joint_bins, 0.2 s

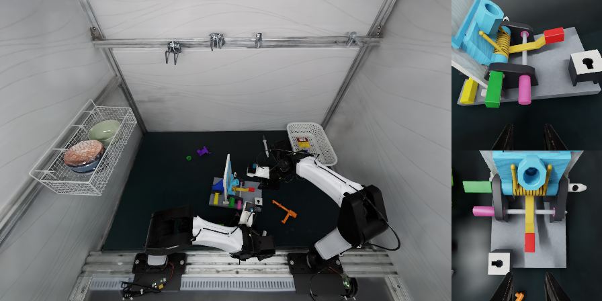R joints 23 91 69 -53 -25 -56, 282 -111 137, 7 48 -87, 99 -13 1, 28. L joints -87 107 63 -40 -57 -67, 161 -19 79, 84 0 -54, -15 -96 -24, 32. Camera -134 37 862, 65 1 -76, 0 -100 -1

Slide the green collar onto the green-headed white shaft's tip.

128 128 128 128 128 128 78 128 127 128 129 128 128 85
